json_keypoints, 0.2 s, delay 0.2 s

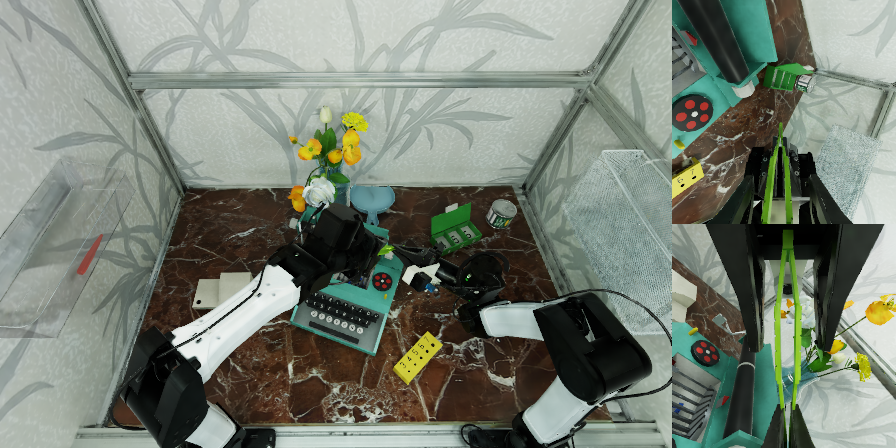R 364 -60 205, 50 86 9, 47 -35 81, 7. L 342 -14 241, 51 -65 -56, 47 -34 82, 40. Camera -79 74 873, 61 0 -79, 0 -100 0
{"right": {"points": [304.4, -164.1, 194.3, 357.4, -55.5, 194.3, 370.3, -65.3, 216.5]}, "left": {"points": [281.0, 64.1, 308.6, 356.3, -24.1, 265.4, 328.1, -3.7, 216.4]}}

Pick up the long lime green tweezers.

{"right": {"points": [304.9, -164.2, 193.8, 359.7, -57.0, 196.7, 369.0, -64.1, 212.9]}, "left": {"points": [280.9, 64.0, 308.6, 351.4, -20.7, 257.1, 332.9, -7.2, 224.8]}}
